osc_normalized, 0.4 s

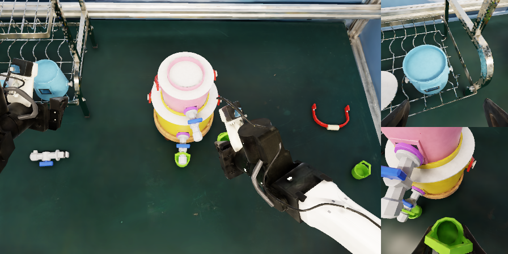R 306 -121 130, 64 33 -69, 43 -90 -4, 36. L 424 292 132, 78 -23 -57, -27 -96 2, 93. Camera -4 4 866, 43 -6 -90, -3 -100 5

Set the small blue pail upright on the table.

[-0.112, 0.193, -0.042, -0.042, -0.051, -0.029, 0.57, 0.069, 0.067, -0.021, 0.003, -0.010, 0.044, -1.00]
